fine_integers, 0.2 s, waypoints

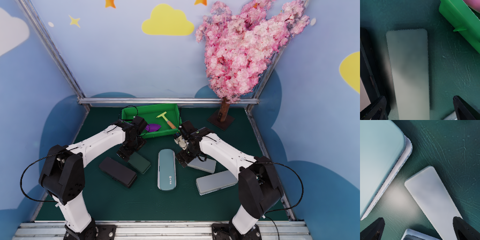R 307 -112 96, 18 12 -98, 65 -76 3, 91. L 347 175 78, 17 16 -97, 79 -61 4, 91. Camera -58 -57 808, 65 -2 -76, -1 -100 1
30738,-11181,9601,-28834,-10657,-3284,9068,34740,17506,7780,-27364,-13582,-3373,9110

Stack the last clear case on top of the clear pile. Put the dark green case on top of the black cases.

30645,-13791,10012,-26548,-14246,-3128,9164,34093,18242,6887,-26693,-13575,-3337,9180
